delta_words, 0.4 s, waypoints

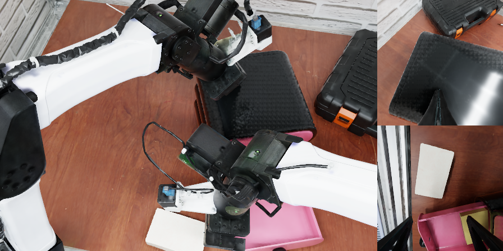R 58 671 230, -17 99 4, 7 -3 100, 89. L 93 566 459, 56 79 27, 44 0 -90, 0. Camera 766, 1 84 54, 100 -1 0

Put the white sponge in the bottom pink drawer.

R left 71 down 32 near 6 tipnear 2 cw 13 tipright 1 open 1 L left 2 down 11 near 2 tipnear 1 tipleft 2
